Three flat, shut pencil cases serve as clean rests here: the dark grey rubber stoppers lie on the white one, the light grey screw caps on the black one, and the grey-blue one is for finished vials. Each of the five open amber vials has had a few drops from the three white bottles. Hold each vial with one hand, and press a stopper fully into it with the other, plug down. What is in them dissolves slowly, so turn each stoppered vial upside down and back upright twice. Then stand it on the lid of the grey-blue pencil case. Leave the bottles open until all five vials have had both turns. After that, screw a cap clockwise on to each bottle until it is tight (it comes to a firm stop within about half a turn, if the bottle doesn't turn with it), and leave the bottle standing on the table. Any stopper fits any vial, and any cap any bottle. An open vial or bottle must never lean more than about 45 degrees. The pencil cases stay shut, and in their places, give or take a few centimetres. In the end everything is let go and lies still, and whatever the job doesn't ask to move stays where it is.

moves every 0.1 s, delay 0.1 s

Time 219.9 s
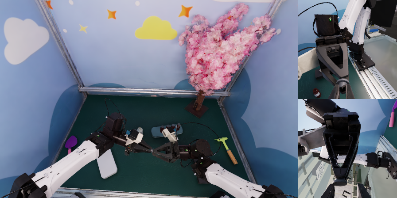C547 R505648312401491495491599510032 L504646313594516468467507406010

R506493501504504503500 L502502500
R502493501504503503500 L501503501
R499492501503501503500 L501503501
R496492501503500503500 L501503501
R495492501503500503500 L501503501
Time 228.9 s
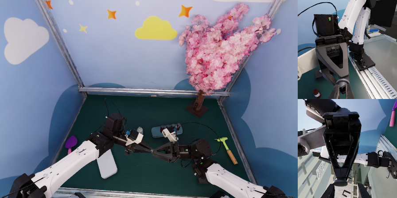C547 R505648312401491494491599510032 L504646313593516468467508406010

R499492501503502503500 L501503501
R496491500503501503500 L501503501
R495491500503500503500 L501503501
R495491500503500503500 L501503501
R496491500503501503500 L502503501
R496491499503501503500 L502503500
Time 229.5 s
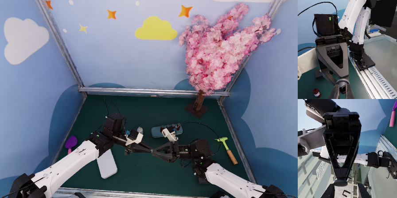C547 R505648312401491494491599510032 L504646313594516469467507406010

R496491499503501503500 L502503500
R496491499503501503500 L502503500
R496491499503501503500 L502503500
R497491499503501503500 L502502500
R497491499503501503500 L502503500
R496491499503501503500 L502503500
R496491499503501503500 L503502500
R497490500503501503500 L502503500
R497491499503501503500 L502503500
R496491499503501503500 L502502500
R501491500503502503500 L503502500
R504491500504503503500 L503502500
R506492500504504504500 L502503500
R506492500504504504500 L502502500
R506492501504504504500 L502503500
R502492501504503503500 L502503501
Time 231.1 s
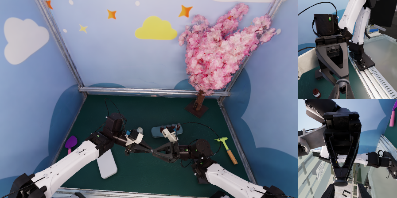C547 R505648312401491494491599510032 L504646313593516468467508406010

R499492501503502503500 L501503501
R496491500503501503500 L501503501
R495491500503500503500 L501503501
R496491500503500503500 L501503501
R499496502
R502499502 L497498501
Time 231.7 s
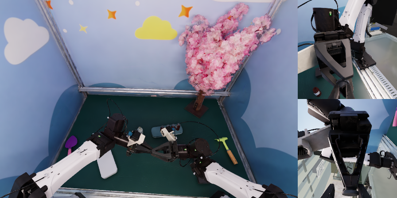C547 R503646311401490492489599512032 L506647313594518470468507406010

R502499502 L497498500
R502498502 L498498499
R502499502 L498498499
R502499502 L498498499
R501500502
